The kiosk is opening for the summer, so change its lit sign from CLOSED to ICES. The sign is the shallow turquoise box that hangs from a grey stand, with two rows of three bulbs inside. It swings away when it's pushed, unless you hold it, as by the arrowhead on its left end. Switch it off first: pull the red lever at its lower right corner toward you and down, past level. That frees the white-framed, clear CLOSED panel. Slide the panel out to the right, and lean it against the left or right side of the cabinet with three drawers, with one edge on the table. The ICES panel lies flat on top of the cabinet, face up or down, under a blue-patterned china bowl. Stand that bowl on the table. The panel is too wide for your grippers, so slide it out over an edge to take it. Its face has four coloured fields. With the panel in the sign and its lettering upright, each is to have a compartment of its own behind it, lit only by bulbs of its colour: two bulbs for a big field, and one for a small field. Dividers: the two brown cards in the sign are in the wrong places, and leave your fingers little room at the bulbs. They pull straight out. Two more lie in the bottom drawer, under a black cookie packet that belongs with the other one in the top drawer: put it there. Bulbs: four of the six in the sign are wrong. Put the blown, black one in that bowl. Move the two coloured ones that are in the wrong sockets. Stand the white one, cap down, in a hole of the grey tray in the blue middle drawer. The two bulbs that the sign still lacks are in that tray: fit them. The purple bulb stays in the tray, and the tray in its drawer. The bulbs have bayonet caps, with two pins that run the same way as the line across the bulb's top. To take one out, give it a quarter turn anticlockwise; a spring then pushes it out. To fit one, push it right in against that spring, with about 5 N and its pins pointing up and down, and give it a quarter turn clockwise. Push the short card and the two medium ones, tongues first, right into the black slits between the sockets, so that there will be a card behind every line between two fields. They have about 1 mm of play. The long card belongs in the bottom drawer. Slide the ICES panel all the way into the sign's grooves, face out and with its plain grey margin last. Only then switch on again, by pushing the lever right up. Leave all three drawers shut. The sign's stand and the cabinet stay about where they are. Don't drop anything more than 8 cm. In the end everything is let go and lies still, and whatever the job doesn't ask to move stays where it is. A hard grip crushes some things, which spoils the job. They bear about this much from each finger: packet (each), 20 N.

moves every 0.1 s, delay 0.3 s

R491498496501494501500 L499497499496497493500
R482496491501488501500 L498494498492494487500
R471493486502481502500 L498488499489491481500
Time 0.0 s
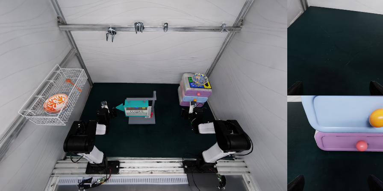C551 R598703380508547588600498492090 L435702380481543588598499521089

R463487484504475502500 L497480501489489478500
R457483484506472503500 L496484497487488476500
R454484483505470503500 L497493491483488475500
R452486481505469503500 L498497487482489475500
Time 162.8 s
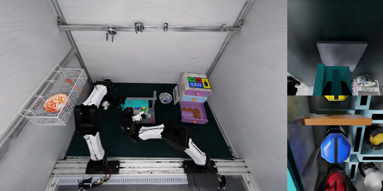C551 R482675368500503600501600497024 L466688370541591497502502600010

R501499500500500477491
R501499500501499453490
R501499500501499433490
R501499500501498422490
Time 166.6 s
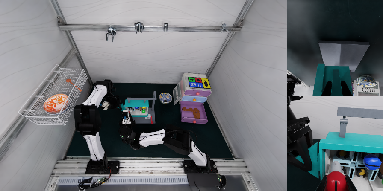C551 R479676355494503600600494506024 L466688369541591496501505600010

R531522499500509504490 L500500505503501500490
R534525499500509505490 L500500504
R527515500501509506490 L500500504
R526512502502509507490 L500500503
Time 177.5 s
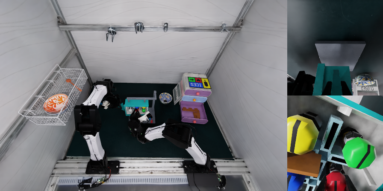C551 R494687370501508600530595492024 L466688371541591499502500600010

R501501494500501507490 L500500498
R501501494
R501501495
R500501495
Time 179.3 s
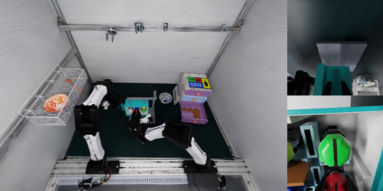C551 R495688370501508600497600492031 L466688370541591497501503600010

R500499495 L500500504
R500499488503500501500 L500500504
R500499481505499501500 L499500504
R501498472505500501500 L500500504
R500501464503500498500 L500500508504502500490
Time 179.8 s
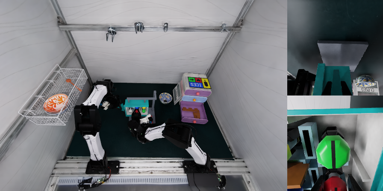C551 R495688370501508600498600492035 L466688369541591497500504600010

R498502460501499496500 L500500511507503500490
R498502459500499496500 L500500512507503500490
R500499472500500496500 L500500512507503500490
R501498484500501497500 L500500511507503500490
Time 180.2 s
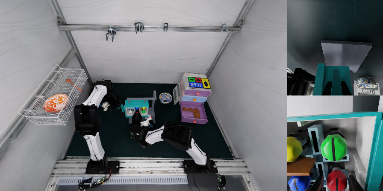C551 R495687361501503600494600497037 L466688367541591493499508600010

R505494494500500491494 L500500510506503500490
R507490498500500483494 L500500508505502500490
R510485499499499477489 L501500506503501500490
R510481500499499474492 L501500503
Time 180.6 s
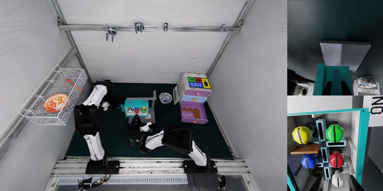C551 R495686355501503600494600497036 L465688368541591495500505600010

R511483501499498471488
R511486502499498468492
R509492504498498468490
R506494505498497470494
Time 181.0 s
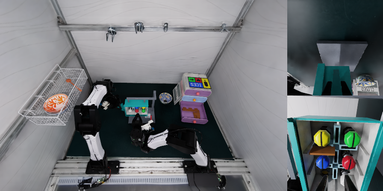C551 R498679355502502600506600498023 L465688370541591498501502600010

R501500506498497476500
R499505506498496481500
R496509507497496486500
R495509507498496488500
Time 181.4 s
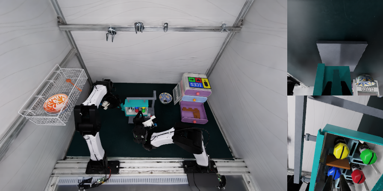C551 R502673357504501600526596498012 L465688370541591498501502600010

R495508506498496490500
R494507503498496469500
R493507501498496448500
R492507499498496431500
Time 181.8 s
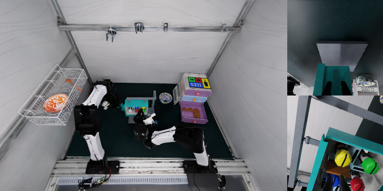C551 R503673360504502600534594497012 L465688370541591498501502600010

R492507499498496422500
R493507499498496417500
R493506499498495415500
R493507499498496436500
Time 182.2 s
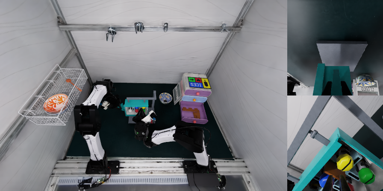C551 R503673361504502600568574496012 L465688370541591498501502600010

R493507499498496458500
R493506499498497476500
R493506499498497485500
R493506499498497490500
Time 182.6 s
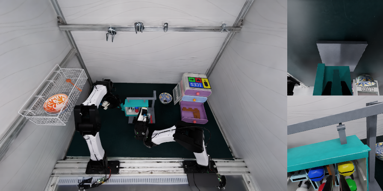C551 R502673361504501600599513496012 L465688370541591498501502600010

R493505499499497493500
R494503499499497496500
R495502499
R496502499
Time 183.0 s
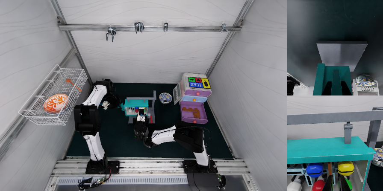C551 R502674361503502600600503497012 L465688370541591498501502600010

R498501500
hold
hold
hold
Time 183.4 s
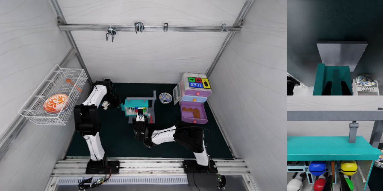C551 R501675361501503600600499499012 L465688370541591498501502600010

R498502501
R496503503501499501500
R496503506
R497505508
R498506510
R499506512
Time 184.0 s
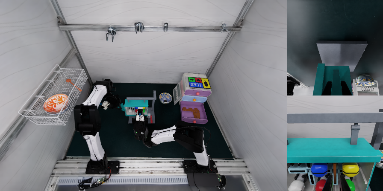C551 R500674361501503600600500499012 L465688370541591498501502600010

R499505508
R499506505
R499506502
R499506502
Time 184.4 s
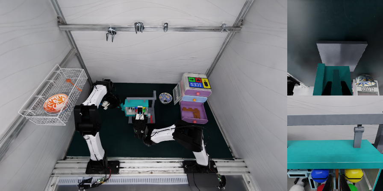C551 R500674364500502600600501500012 L465688370541591498501502600010

R499506503
R500506504
R500505505
R500502506
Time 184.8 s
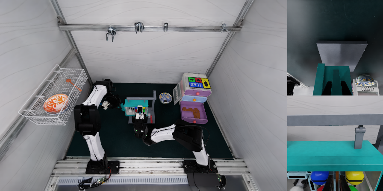C551 R500674364500502600600501500012 L465688370541591498501502600010

R500500506
R500500506
R500502506
R499502504
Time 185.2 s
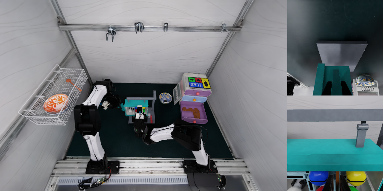C551 R500675366500502600600500500012 L465688370541591498501502600010

R499502502
hold
hold
hold
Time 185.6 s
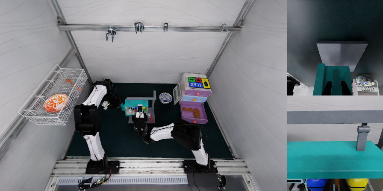C551 R500675367500502600600501500012 L465688370541591498501502600010

R499501500500500500495
R499501500500500499495
R500501500500500500495
R500500500500500500495
hold
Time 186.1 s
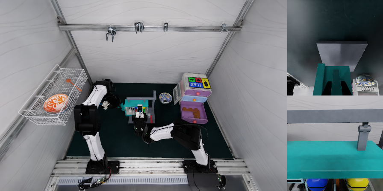C551 R500675367500502600600501500007 L465688370541591498501502600010

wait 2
R499500500500499500508
R500500498
R501500497
R501501494
R502501491
R502501489
R502501486
R502501486
R502501484
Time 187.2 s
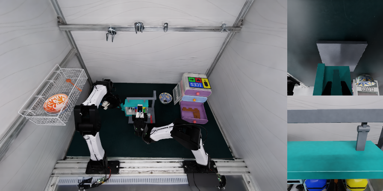C551 R500675367501502600600501499004 L465688370541591498501502600010

R502501483
R502500485
R501500486
R501500487499499497500
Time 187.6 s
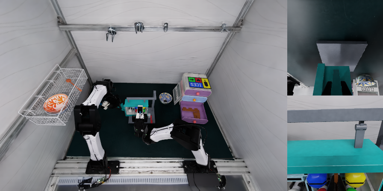C551 R500675365501501600600502499004 L465688370541591498501502600010

R501500487499499497500
R501500488499499497500
R501500489499499497500
R501500490499499498500
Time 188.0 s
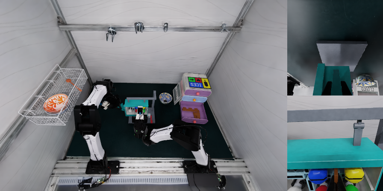C551 R500675365502501600600502498004 L465688370541591498501502600010

R501500490499499498500
R501500491499499498500
R503498496
R505493503
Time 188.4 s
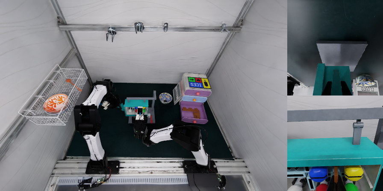C551 R500676363501501600600502499004 L465688370541591498501502600010

R505491505501502503500
R504493504501502502500
R503496503
R502498503
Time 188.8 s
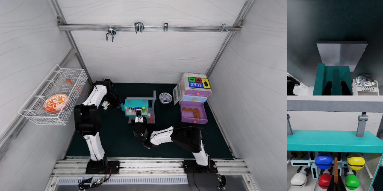C551 R499677360499503600600498501004 L465688370541591498501502600010

R502498503
R501498502
R500498501
hold
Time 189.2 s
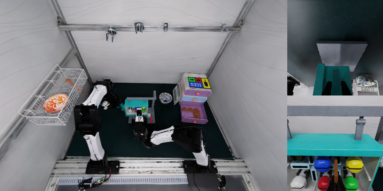C551 R499676361499503600600499501004 L465688370541591498501502600010

hold
hold
hold
hold
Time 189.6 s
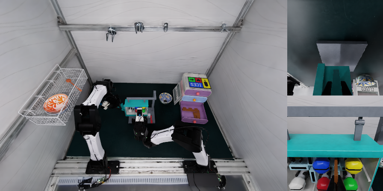C551 R499676361500502600600499500004 L465688370541591498501502600010

hold
R500499493500500500490
R500499487
R501498481
R501498476
R502500473
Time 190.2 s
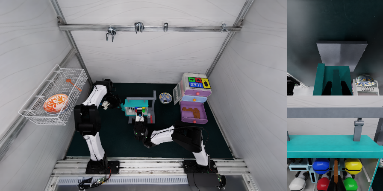C551 R500676361500502600600500500003 L465688370541591498501502600010

R503502474
R504504482
R504504489
R504504494
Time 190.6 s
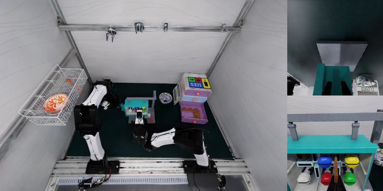C551 R499674355500501600600501500003 L465688370541591498501502600010

R504504496
R504513494497497499498
R504521493496494499498
R503530491494490500498
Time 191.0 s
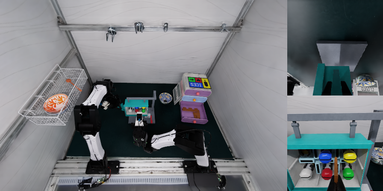C551 R499673353500501600600501500003 L465688370541591498501502600010

R500533491493488500498
R498531492493488500498
R496526496494490500498
R495521499495491500498
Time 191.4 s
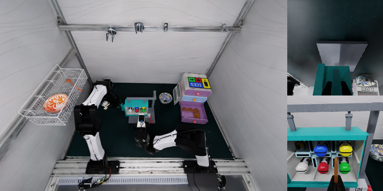C551 R502679351496505600600501504003 L465688370541591498501502600010

R496518501495493500498
R497516503496494499498
R499514507497496499498
R500513509498498498498
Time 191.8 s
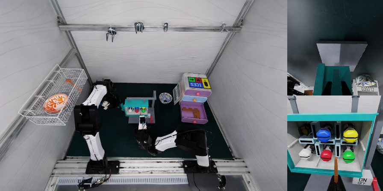C551 R501684350488509599599503512003 L465688370541591498501502600010

R499513509498498498498
R498513508498498498498
R497512506498498498498
R496512503499498498498
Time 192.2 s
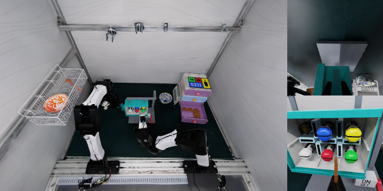C551 R501685352486510598599504514003 L465688370541591498501502600010

R496512502499498498498
R496512501499498498498
R496512501499499497498
R497513501498499497498
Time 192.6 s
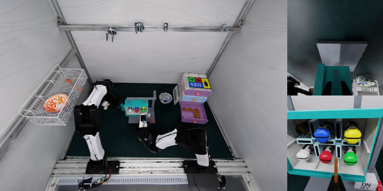C551 R501685353485510598599504514003 L465688370541591498501502600010

R497512501499499497498
R498509501
R499505501
hold
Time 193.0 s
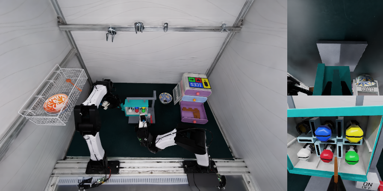C551 R500687353484511598599504515003 L465688370541591498501502600010

hold
hold
hold
hold
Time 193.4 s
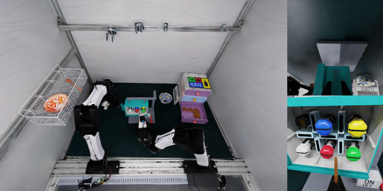C551 R500688354484512598599502516003 L465688370541591498501502600010

R500498501
R500497503
R500497508500498500498
R500498511
R500499509
R499498507500497501498
R497498506500496501498
R498498507500496501498
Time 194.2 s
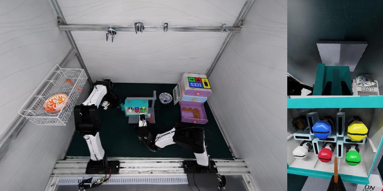C551 R501688356484512598599502516003 L465688370541591498501502600010

R499498506500497501498
R499498505
R500498504
R500498503
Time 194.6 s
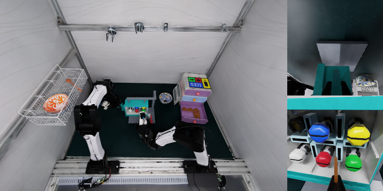C551 R501688359482512598598502518003 L465688370541591498501502600010

R500498502
hold
R499498499
R500498499
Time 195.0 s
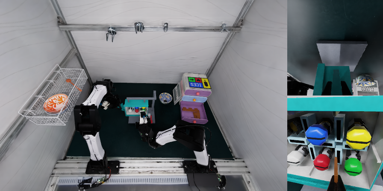C551 R501688361481513597598502519003 L465688370541591498501502600010

hold
hold
hold
hold
hold
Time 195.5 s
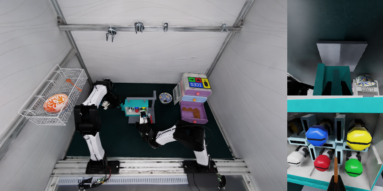C551 R500688361480512597598502520003 L465688370541591498501502600010

hold
R501501501
R501501502
R502500503
R502500504
R502500505499499500498
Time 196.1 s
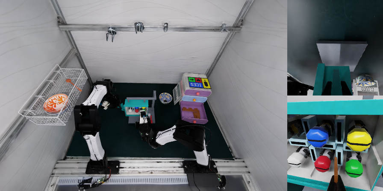C551 R500687361480512597598503520003 L465688370541591498501502600010

R501500506
R501500506
R501500506500498500498
R501500504
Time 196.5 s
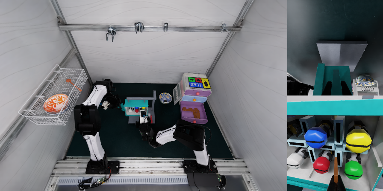C551 R501688362479512597598503521003 L465688370541591498501502600010

R501500503
R502500503500500500498
R504500503500502500498
R505500503500503500498
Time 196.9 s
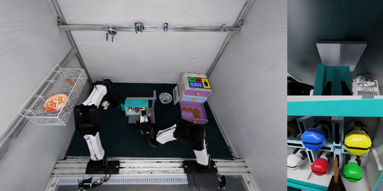C551 R501688363478512597598503521003 L465688370541591498501502600010

R507500503500504500498
R508500502500505500498
R509500502500506500498
R511500502500507500498
R511500502500507500498
R508499502500505500498
R507498502501504500498
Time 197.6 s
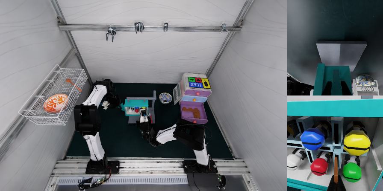C551 R501688363480512597598503520003 L465688370541591498501501600010

R506495502502503500498
R505493502502503500498
R504491502503502500498
R503490502503502500498
R502488502504501500498
